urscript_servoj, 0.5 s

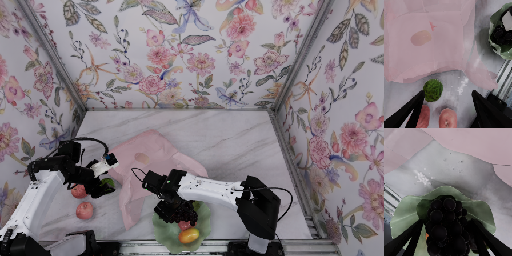R joints 66 101 75 -58 2 14, 144 9 83, 7 9 -99, 78 -63 0, 84. L joints 7 66 54 -65 27 60, 222 256 148, 25 -42 -87, -83 -55 3, 85. Camera -127 -62 884, 64 -1 -77, 0 -100 1
servoj([1.1478, 1.7579, 1.3074, -1.0070, 0.0308, 0.2515]) # right
rq_move(27) # right
servoj([0.1272, 1.1575, 0.9404, -1.1376, 0.4698, 1.0556]) # left
rq_move(25) # left

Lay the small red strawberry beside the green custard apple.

servoj([1.1468, 1.7752, 1.3027, -0.9936, 0.0287, 0.2552]) # right
rq_move(50) # right
rq_move(24) # left
